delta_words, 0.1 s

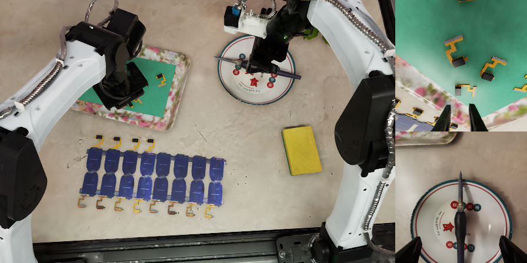R 143 655 378, -33 94 7, 26 2 97, 92. L -150 705 276, 3 100 0, 82 -2 57, 25. Camera 750, 2 96 27, 100 -2 0

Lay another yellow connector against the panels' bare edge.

R right 0 open 1 L left 7 down 20 away 3 tipnear 1 cw 1 tipleft 1 open 1
